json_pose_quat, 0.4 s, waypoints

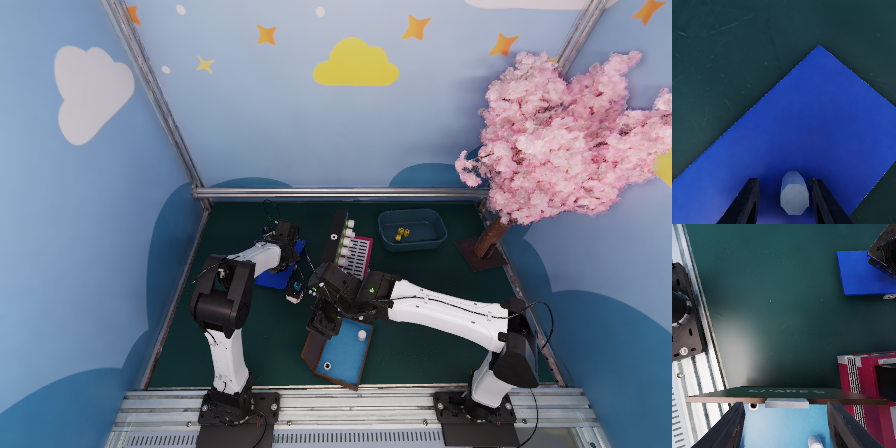R 171 108 193, 18 51 -84, 95 -32 1, 60. L 439 243 37, 47 16 -87, 50 -86 11, 40. Camera -131 65 903, 65 -1 -76, -1 -100 1
{"right": {"position": [0.171, 0.108, 0.193], "rotation": [0.160, -0.780, -0.561, -0.228], "gripper": 0.060}, "left": {"position": [0.439, 0.243, 0.037], "rotation": [0.015, -0.930, -0.263, -0.258], "gripper": 0.040}}

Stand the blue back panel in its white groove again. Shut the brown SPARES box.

{"right": {"position": [0.170, 0.108, 0.177], "rotation": [0.154, -0.785, -0.559, -0.219]}, "left": {"position": [0.445, 0.241, 0.037], "rotation": [0.009, -0.931, -0.256, -0.259]}}
